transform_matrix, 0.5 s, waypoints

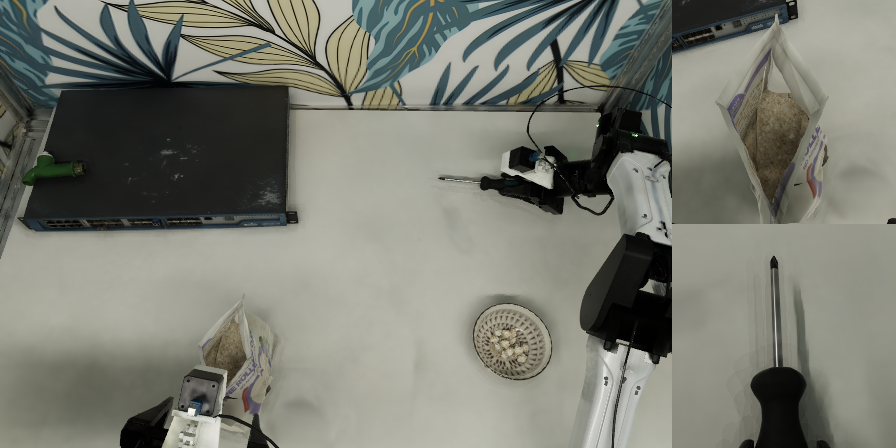R 552 -346 35, 33 69 -64, 94 -19 28, 28. L 139 95 220, 76 -5 -65, -18 -97 -14, 92. Camera 54 -41 818, 47 0 -88, -1 -100 0
right matrix: -0.071 0.942 0.327 0.552 0.696 -0.188 0.693 -0.346 0.714 0.277 -0.643 0.035; gripper: 0.028
left matrix: 0.625 -0.178 0.760 0.139 -0.220 -0.974 -0.047 0.095 0.749 -0.138 -0.648 0.220; gripper: 0.092

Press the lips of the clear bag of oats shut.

right matrix: -0.084 0.935 0.346 0.554 0.704 -0.190 0.684 -0.347 0.705 0.301 -0.642 0.048; gripper: 0.000
